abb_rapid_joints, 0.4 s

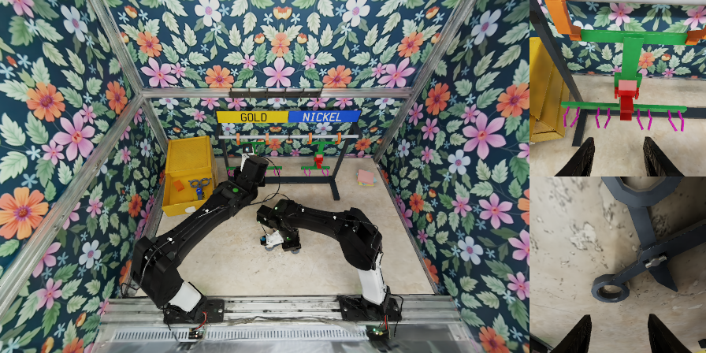R joints 54 118 89 -74 12 -37, 224 -57 51, 3 -31 -95, 100 6 1, 52. L joints -37 87 80 -26 -33 -21, 408 112 289, 88 1 -47, 2 -100 2, 42. Camera -117 68 886, 63 -1 -77, -1 -100 0
T_ROB_R: MoveAbsJ [54.4,117.7,88.7,-74.3,12.4,-37.3], vmax, fine, tool0;
T_ROB_R: g_MoveTo 51.6;
T_ROB_L: MoveAbsJ [-37.5,87.5,80.1,-25.7,-32.7,-21.3], vmax, fine, tool0;
T_ROB_L: g_MoveTo 41.6;

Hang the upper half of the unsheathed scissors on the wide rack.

T_ROB_R: MoveAbsJ [55.1,118.5,89.6,-76.7,13.1,-38.3], vmax, fine, tool0;
T_ROB_R: g_MoveTo 52.5;
T_ROB_L: MoveAbsJ [-38.0,89.6,79.3,-23.5,-33.1,-20.2], vmax, fine, tool0;
T_ROB_L: g_MoveTo 42.5;
